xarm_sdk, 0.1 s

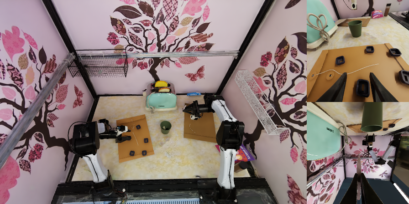R 458 -129 207, -2 98 -22, -100 -2 0, 9. L 324 248 55, 26 -88 -41, -97 -23 -11, 51. Camera -85 39 907, 65 5 -76, 8 -100 0
right.set_servo_cartesian([458.3, -129.2, 207.5, -179.7, 77.4, -88.4])
right.set_gripper_position(83)
left.set_servo_cartesian([323.9, 248.3, 54.7, -165.4, -65.1, -89.7])
left.set_gripper_position(474)

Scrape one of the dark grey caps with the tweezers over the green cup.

right.set_servo_cartesian([458.3, -129.1, 207.7, -179.5, 77.5, -88.2])
right.set_gripper_position(0)
left.set_servo_cartesian([319.4, 255.7, 57.8, -165.0, -67.1, -90.9])
left.set_gripper_position(482)
